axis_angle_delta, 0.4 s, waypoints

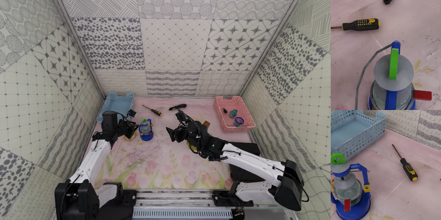R 294 8 264, 74 56 -37, 60 -80 0, 85. L 335 229 194, 65 -49 -58, -62 -79 -4, 23. Camera -112 59 886, 63 0 -77, 1 -100 1

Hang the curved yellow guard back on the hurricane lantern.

right position: 0.5 -0.6 0.7; rotation: -0.34 0.33 -0.88 1.5
left position: -2.8 3.2 -2.3; rotation: -0.06 -0.20 0.98 18.5; gripper: 2.4
